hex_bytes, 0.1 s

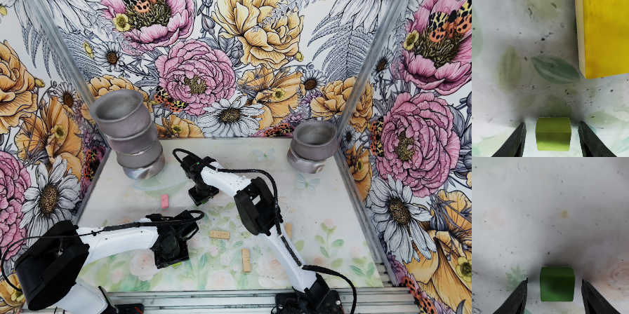R -127 843 510, -10 99 12, 78 0 62, 56. L -205 848 270, -1 100 -1, 95 2 31, 55. Camera 862, 0 75 66, 100 0 0

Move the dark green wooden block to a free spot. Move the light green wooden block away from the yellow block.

8027FB7FC80080080067A7F77FB805800800800674
